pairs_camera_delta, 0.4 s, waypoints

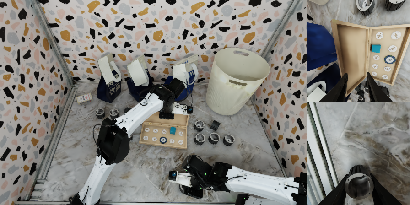R 138 365 794, -35 53 77, 21 -76 62, 50. L 73 49 900, 14 30 94, -11 95 -29, 43. Camera 868, 2 -63 -78

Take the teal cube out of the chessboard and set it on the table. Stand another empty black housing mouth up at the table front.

R: position x=+3 y=+5 z=+4 rotation rx=-0.3 ry=+1.2 rz=-0.9 grip=+15 | L: position x=+26 y=+64 z=+33 rotation rx=-12.6 ry=+7.2 rz=-2.9 grip=-1
